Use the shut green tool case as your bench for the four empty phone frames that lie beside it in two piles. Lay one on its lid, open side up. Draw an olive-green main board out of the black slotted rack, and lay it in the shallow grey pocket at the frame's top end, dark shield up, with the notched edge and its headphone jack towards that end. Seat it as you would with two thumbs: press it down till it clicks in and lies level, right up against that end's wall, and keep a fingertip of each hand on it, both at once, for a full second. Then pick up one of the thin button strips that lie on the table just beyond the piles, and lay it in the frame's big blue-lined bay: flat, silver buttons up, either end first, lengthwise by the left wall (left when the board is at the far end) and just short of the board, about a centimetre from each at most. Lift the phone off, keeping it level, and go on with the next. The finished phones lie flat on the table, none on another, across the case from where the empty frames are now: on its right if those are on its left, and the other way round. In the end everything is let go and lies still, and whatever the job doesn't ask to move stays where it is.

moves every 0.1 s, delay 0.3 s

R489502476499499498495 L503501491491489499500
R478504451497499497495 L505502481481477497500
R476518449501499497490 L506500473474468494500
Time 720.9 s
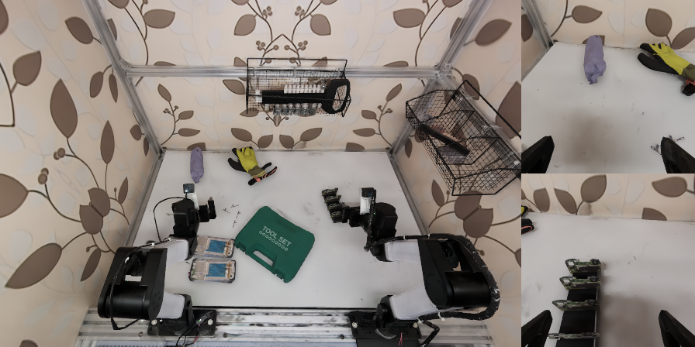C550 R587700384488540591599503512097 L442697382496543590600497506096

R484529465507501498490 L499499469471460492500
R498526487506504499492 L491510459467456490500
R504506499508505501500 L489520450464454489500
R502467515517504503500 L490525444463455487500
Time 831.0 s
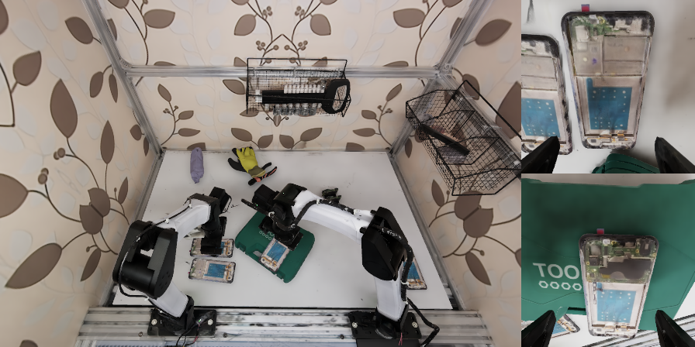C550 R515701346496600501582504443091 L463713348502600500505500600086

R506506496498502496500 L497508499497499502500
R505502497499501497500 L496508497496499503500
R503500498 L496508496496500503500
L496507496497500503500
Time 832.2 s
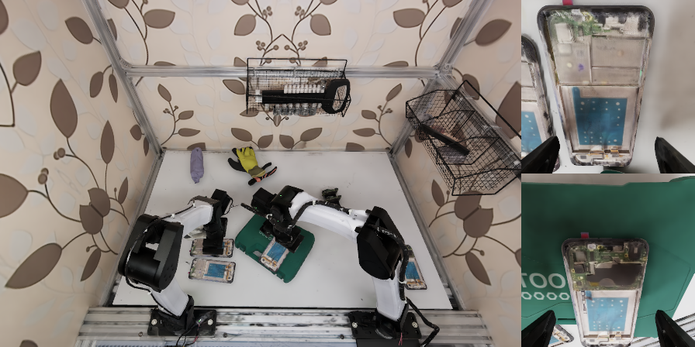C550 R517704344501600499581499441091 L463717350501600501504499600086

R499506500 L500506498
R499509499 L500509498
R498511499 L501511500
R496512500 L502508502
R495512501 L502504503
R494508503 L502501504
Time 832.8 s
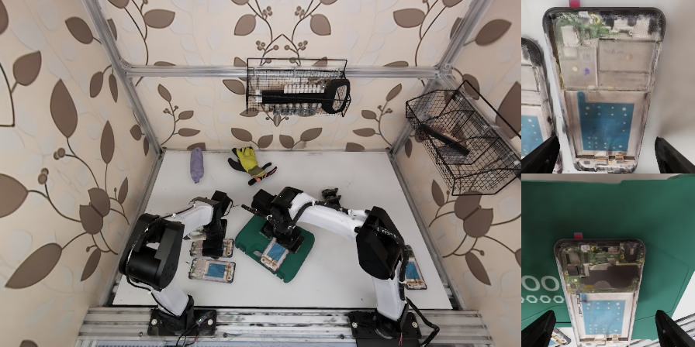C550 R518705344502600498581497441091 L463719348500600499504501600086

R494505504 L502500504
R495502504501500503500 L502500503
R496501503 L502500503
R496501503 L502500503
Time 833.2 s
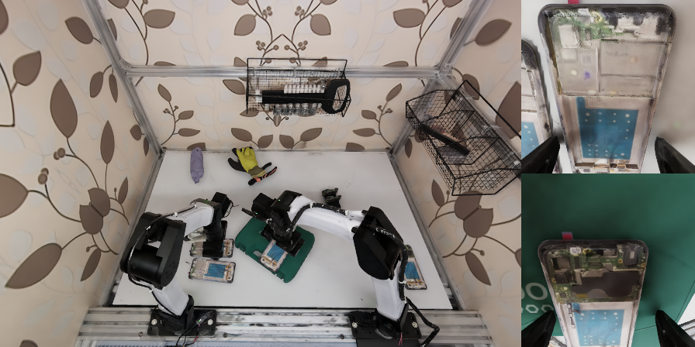C550 R518708343503600498581496441091 L462721348500600499504501600086

R496500503 L501500502
R497500502
R498500501
hold
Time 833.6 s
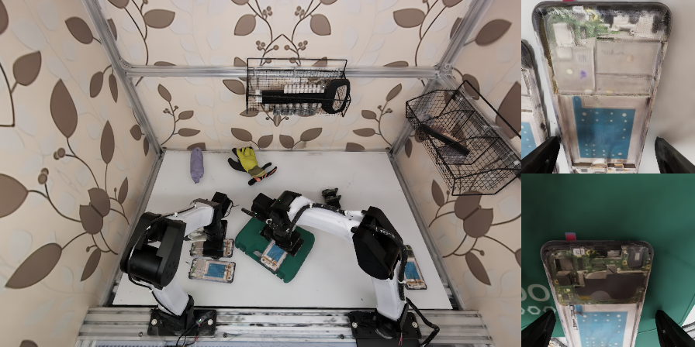C550 R518708343502600498581497441091 L463721349500600500504500600086

hold
hold
hold
R500499499500500500495 L500500499499501499495
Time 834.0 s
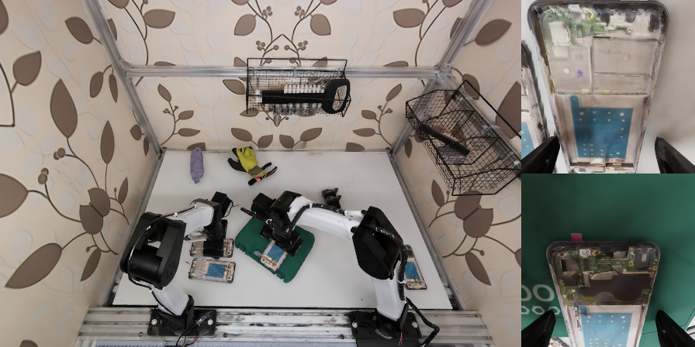C550 R517709344501600499581499441091 L463721349500600501504499600086

R500499499500500500495 L500500499499501499495
R500499500500500500490 L500500499500501499490
R500499500500500500490 L500500499500500500490
R500499500500500500490 L501500500500500499490
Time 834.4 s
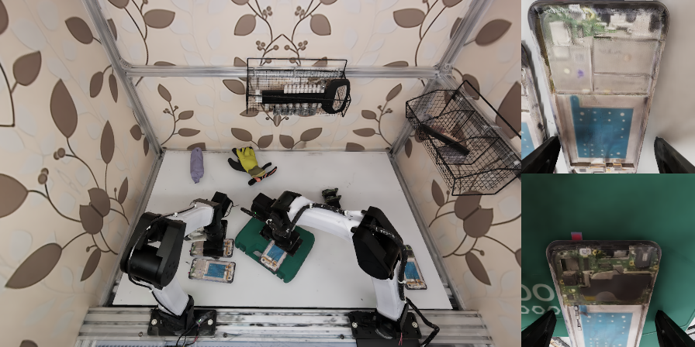C550 R517709344501600499581499441088 L463721349500600501504499600083

R500499500500500500490 L501499501500500499490
R500499500500500500490 L501499501500500499490
R500499500500500500490 L501499501500501499495
R500499500500500500495 L501499501500501499495
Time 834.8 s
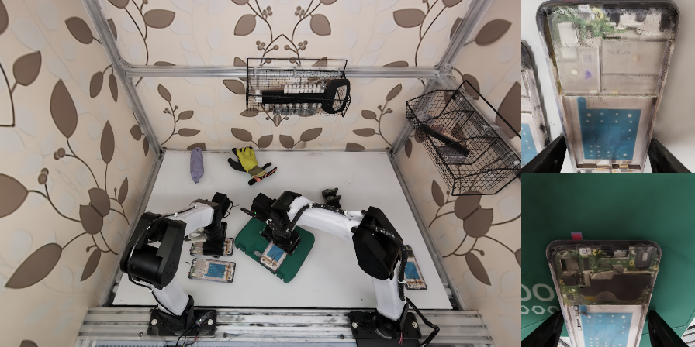C550 R517709344501600499581499441075 L463721349500600500504500600073

R500499500500500500495 L502499501500501499495
R500488500500500500495 L501491501500501500505
R500477500500500500505 L501482501
R519473498500496500500 L498456501
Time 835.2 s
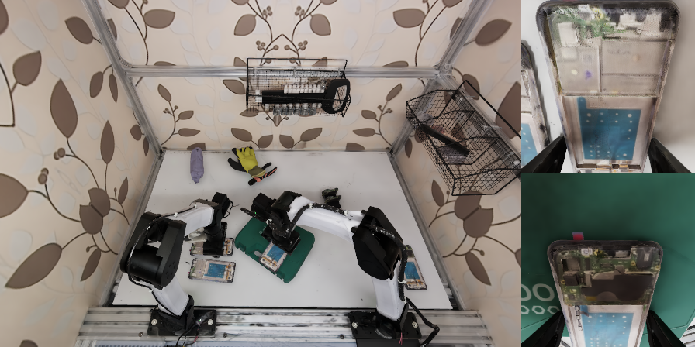C550 R517709344501600499581499441073 L463721349500600500504500600073

R537472497501493501500 L495432502
R561478492501488500500 L506429499502513500500
R576482493501485501500 L518441491500525501500
R578488494502482501500 L529470481496538503500
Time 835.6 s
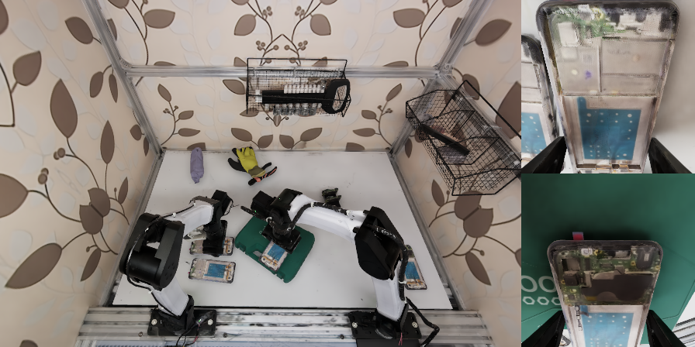C550 R519706343501600498582498443073 L463715349501600499505501600073

R575492495502479502500 L537489478494545504500
R571496497503477503500 L540496483496548503500
R571498498504476503500 L542499489498549502500
R570507497504476503500 L543498493500550501500
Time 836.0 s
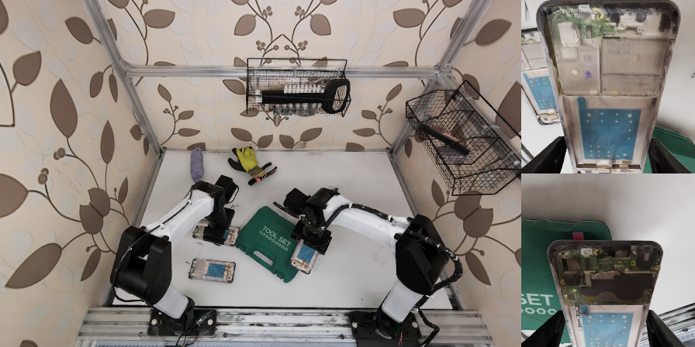C550 R544702339503600496587496450073 L471698349503600503530497595073

R569514497504475502500 L545497495501550500500
R568521497503474501500 L545497496501550500500
R567523499504473501500 L545498496501551500500
R567524501505473501500 L546498495501551500500
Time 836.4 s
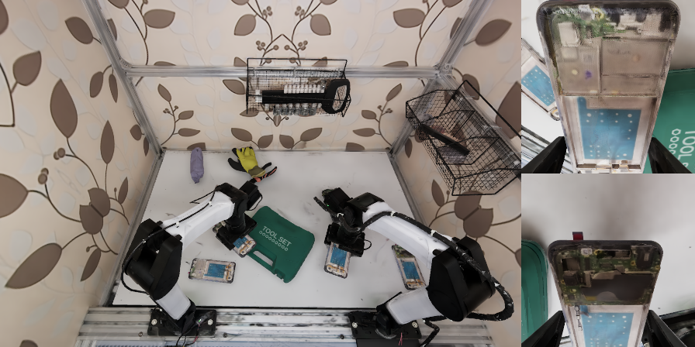C550 R569703336501600496593498463073 L485699343501600499573500568073

R568523503506472501500 L546498495501551500500
R559523505507474500500 L546498495501551500500
R550522507507475499500 L546498495501552500500
R530520508505479499500 L541503496501548500500
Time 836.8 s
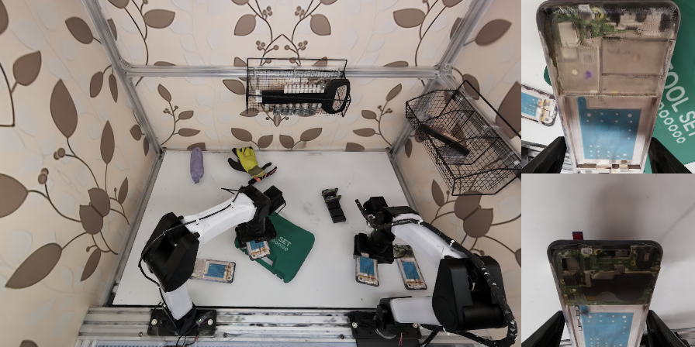C550 R592712332499600493597500477073 L499699340501600498597500523073

R515518509504484499500 L537508496501544500500
R506515509504489499500 L523514498501529501500
R504515507504493499500 L512517500501517500500
R504510506503496499500 L506516503502508499500
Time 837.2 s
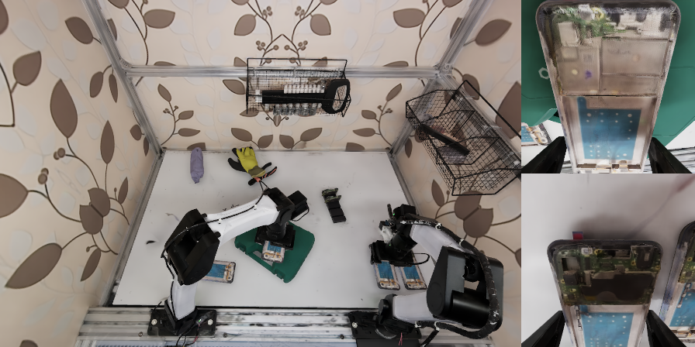C550 R606718332498600496600502492073 L512700337500600498596499473073

R503506506503498499500 L504517504503503499500
R503503505502499499514 L504514504
R502503503502499499509 L504509504
R502502502 L504505505
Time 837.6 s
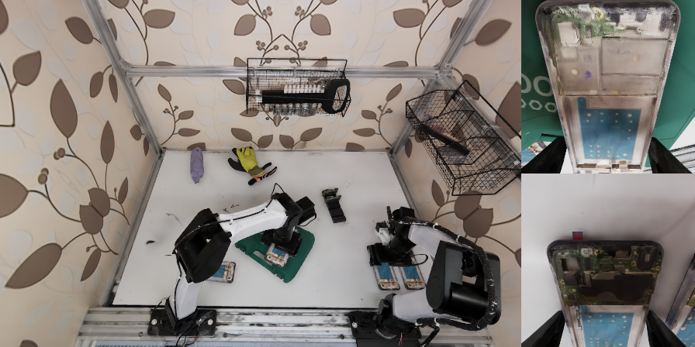C550 R606722333498600497600502499073 L515704336499600497589499455073

R502502501 L503505504
R502502501 L502505503
R501502500 L502504503
L501504502
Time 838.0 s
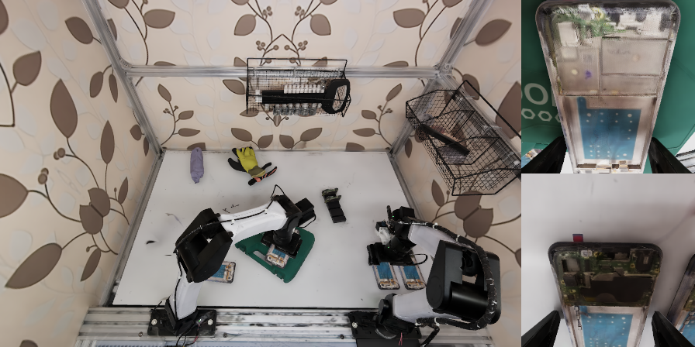C550 R607722333499600499600501499082 L516706337500600497589499454073

L500503501501500501514
L500503500500500500512
L499502500500500500508
hold
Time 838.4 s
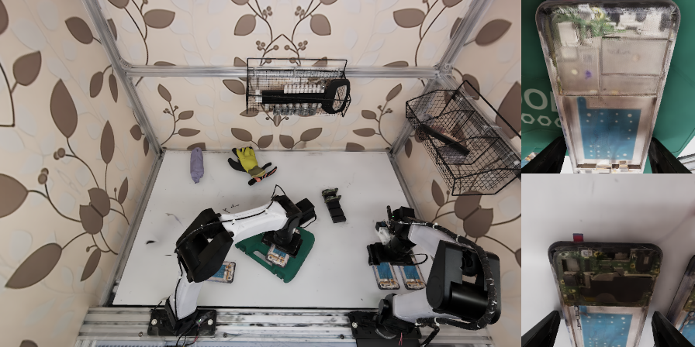C550 R607722333499600499600501500082 L516707337500600499589499454074

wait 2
R501489500
R501476500
R495466511506499500500 L500487500
R490458523513499500500 L499474500
R481466536521498500500 L493462509498500496500
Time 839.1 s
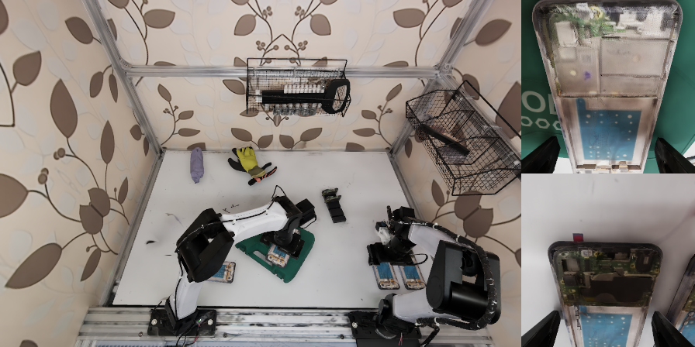C550 R607722333499600498600501500082 L516707337500600499589500454085

R473477543525497501500 L488451518496500491500
R469484550529498503500 L475457534492500482500
R469488555532499504500 L465464546489500475500
R469486559534499505500 L461472551487502470500
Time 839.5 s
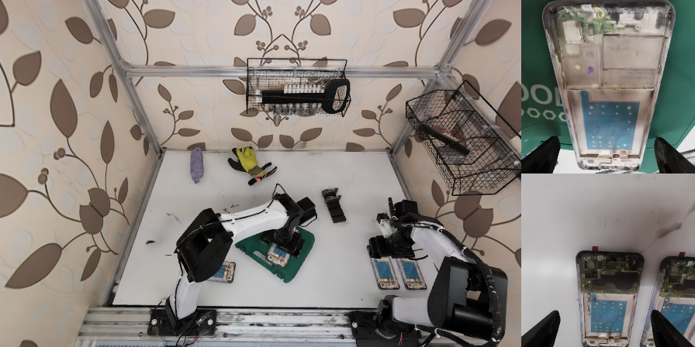C550 R605713339501599511600498504082 L516704338500600497589499454085

R469482564537499505500 L464478548486505468500
R469479567539499506500 L471479546486508465500
R469476569540499506500 L476481547487508464500
R469474570541499507500 L489485527490508472500
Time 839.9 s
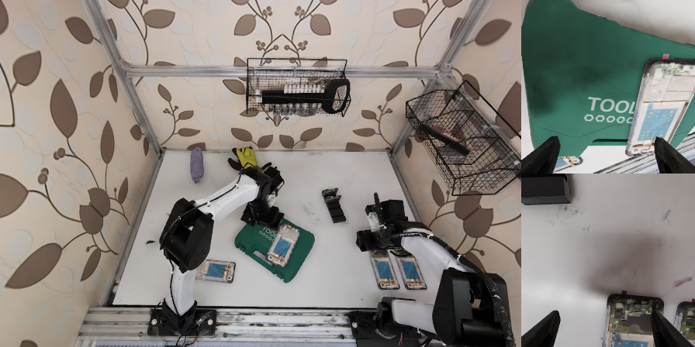C550 R595713351499594535600498509082 L501697355519598488590478462085

R468472571541499507500 L501485506494508481500
R469470571542499508500 L511483490496508488500
R470466572543499508500 L515481490498506491500
R476477563542500508500 L511484496499503493500
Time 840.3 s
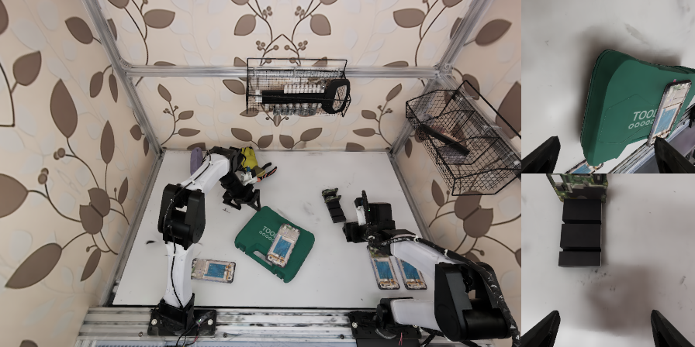C550 R586713366493579560599498514082 L489697372542588478581452466085

R480488553541501508500 L508486498500501494500
R488484538533502507500 L506489499500501495500
R492469529527502506500 L504493499500500497500
R494465520520501504500 L502495500
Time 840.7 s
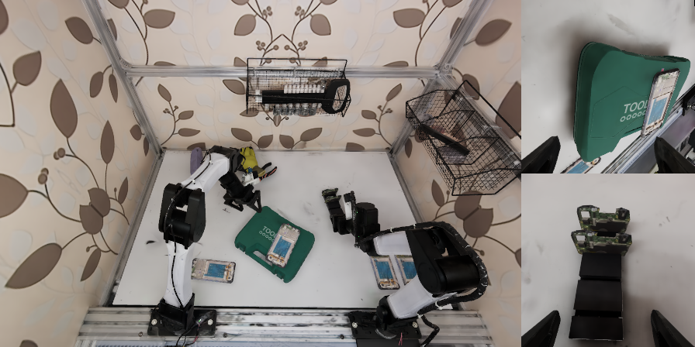C550 R578717381488561579599498517082 L491695370546585473576447463085

R495469515515501504500 L501497501
R495477510511500503500 L500498501
R495483508508500503500
R496488506506500502500
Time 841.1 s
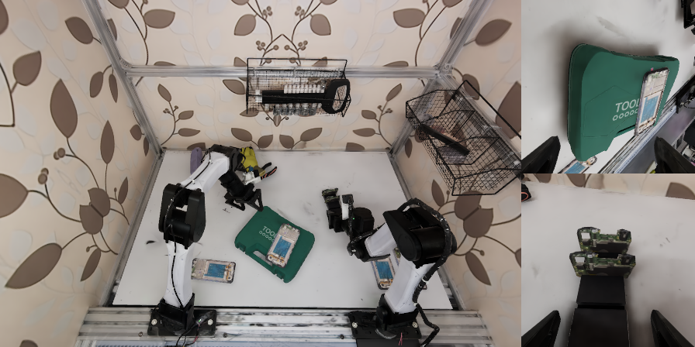C550 R577716387487545588599498516082 L492693369549583472574444463085

R498492504503501502500
R499496502
hold
hold
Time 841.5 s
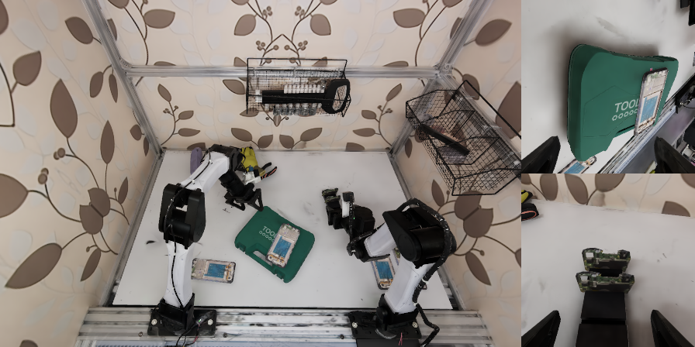C550 R576712389486538591599499516082 L492693369549583473574444463085

hold
hold
R498504510
R496508518
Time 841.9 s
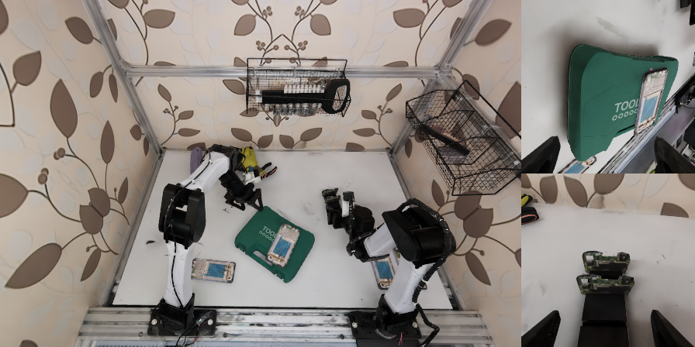C550 R576711389486538592599500515082 L492693369549583473574444463085

R495510522
R495509519
R497505514
R498503512
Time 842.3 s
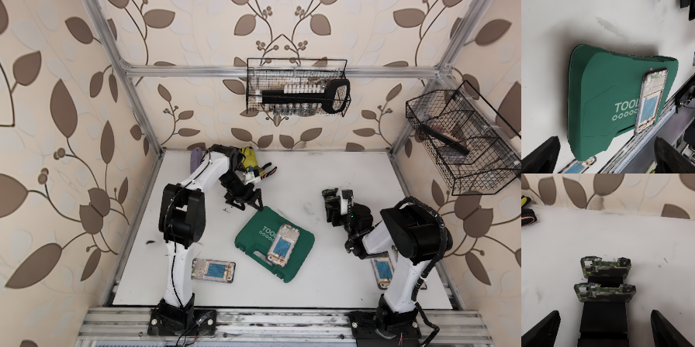C550 R575712392486537592599500515082 L492693369549583473574444463085

R499505506
R500507502
R500509499497500499495
R500510499497500499495
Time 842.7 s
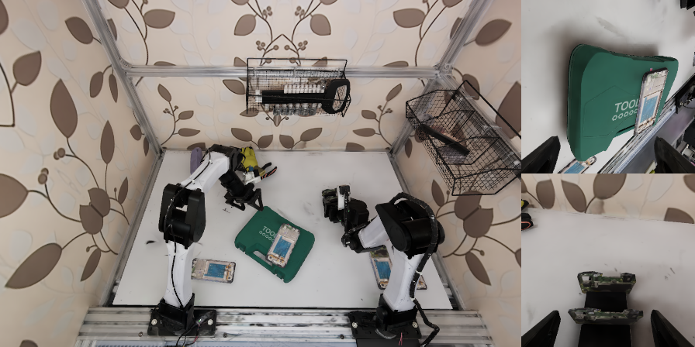C550 R574712398486535593599500515082 L492693369549583473574444463085

R500510499497500499490
R500507499497500499490
R500504499498500500490
R500501500500500500490
